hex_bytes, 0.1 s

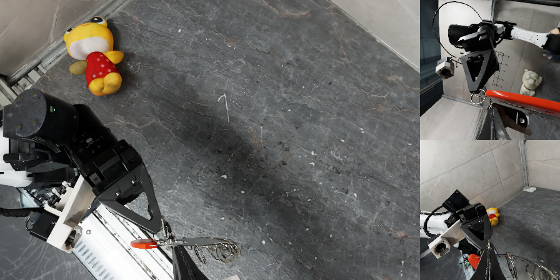R -30 386 -30, -34 19 92, 90 36 26, 1. L -70 424 13, 65 -19 -73, 1 97 -24, 2. Camera 750, 0 97 26, 100 0 0

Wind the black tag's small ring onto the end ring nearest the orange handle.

800800800800800800FFF8057FE7FE7F98047FBFFF
